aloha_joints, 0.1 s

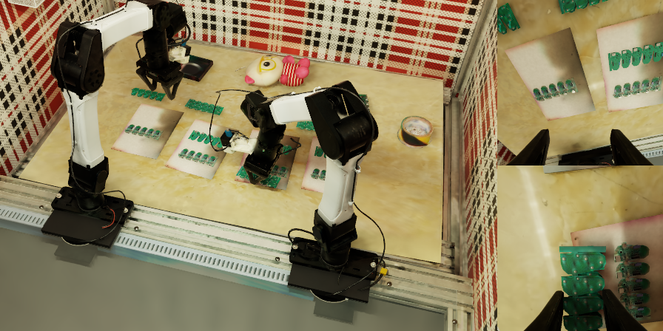R joints 46 92 52 -41 -7 -34, 187 -75 42, 2 20 -98, 99 -16 -1, 36. L joints -16 101 91 -80 0 5, 311 221 160, 0 1 -100, -33 -94 -1, 58. Camera -705 -290 1068, 66 18 -73, 26 -97 0
[-0.272, 1.758, 1.587, -1.393, -0.003, 0.084, 0.66, 0.811, 1.599, 0.913, -0.711, -0.119, -0.585, 0.41]

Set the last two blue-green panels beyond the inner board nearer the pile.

[-0.272, 1.758, 1.587, -1.393, -0.003, 0.084, 0.66, 0.750, 1.670, 1.048, -0.765, -0.159, -0.700, 0.30]
